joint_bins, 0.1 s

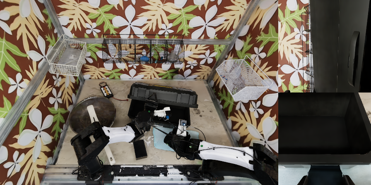R joints 61 65 26 -23 55 57, 221 -177 100, 84 -15 -53, -18 -98 0, 43. L joints -56 95 47 56 -39 96, 342 -19 269, 95 -30 8, 9 0 -100, 72. Camera -116 69 887, 63 0 -78, 0 -100 0

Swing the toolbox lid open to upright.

127 129 129 130 127 126 0 129 131 129 132 129 130 85
